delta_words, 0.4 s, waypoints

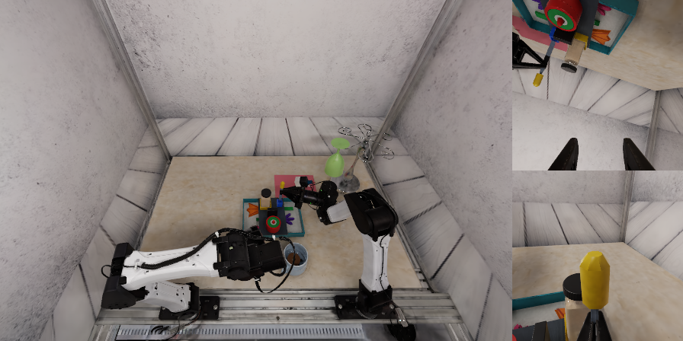R 117 745 552, -96 -1 27, 27 -5 96, 5. L -29 640 317, 0 58 82, -94 28 -20, 36. Camera 886, 0 74 67, 100 0 0

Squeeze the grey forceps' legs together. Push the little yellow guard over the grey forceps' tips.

R left 1 down 1 near 3 tipaway 0 close 5 L right 0 tipaway 0 open 1
